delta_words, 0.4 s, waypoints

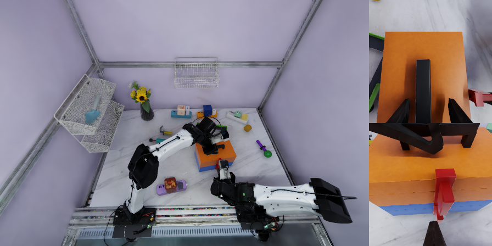R 183 775 319, -12 48 87, 99 -1 15, 0. L 166 716 420, 59 80 9, 17 -2 -99, 47. Camera 874, 0 77 64, 100 0 0

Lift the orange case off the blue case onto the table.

R left 9 down 15 away 10 tipnear 1 ccw 3 L right 6 down 3 away 8 tipaway 1 ccw 2 tipright 1 close 1
